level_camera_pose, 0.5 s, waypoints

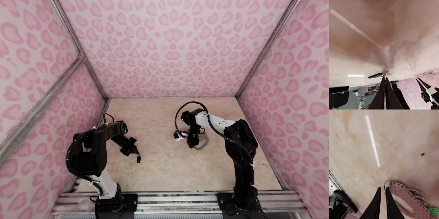R 161 765 337, -3 96 -29, 16 29 94, 11. L -179 774 297, 50 85 -18, 57 -17 80, 2. Camera 800, -1 77 64, 100 1 0
R540691334497596471516529594011 L455693324550585482557483580002

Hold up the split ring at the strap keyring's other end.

R539693338501600495515505599011 L455693324550585483557483580000
